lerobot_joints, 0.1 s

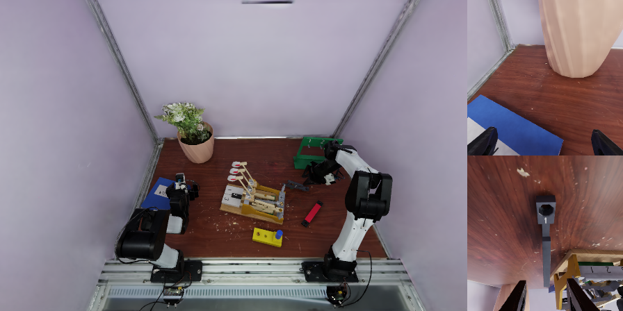R joints -7 114 90 -67 -27 88, 381 -279 89, 5 45 -89, -99 12 1, 38. L joints -3 87 13 58 -14 1, 358 325 95, 94 19 -28, 17 -98 -8, 86. Camera -123 67 884, 64 1 -77, 0 -100 -1
{"right_j1.pos": -7.1, "right_j2.pos": 114.0, "right_j3.pos": 90.1, "right_j4.pos": -66.9, "right_j5.pos": -26.7, "right_j6.pos": 88.3, "right_grip.pos": 44, "left_j1.pos": -3.5, "left_j2.pos": 86.7, "left_j3.pos": 12.7, "left_j4.pos": 57.8, "left_j5.pos": -13.7, "left_j6.pos": 1.2, "left_grip.pos": 100}

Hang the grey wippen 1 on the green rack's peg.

{"right_j1.pos": -6.1, "right_j2.pos": 114.1, "right_j3.pos": 87.3, "right_j4.pos": -61.5, "right_j5.pos": -27.0, "right_j6.pos": 89.0, "right_grip.pos": 42, "left_j1.pos": -3.5, "left_j2.pos": 86.7, "left_j3.pos": 12.7, "left_j4.pos": 57.8, "left_j5.pos": -13.7, "left_j6.pos": 1.2, "left_grip.pos": 100}
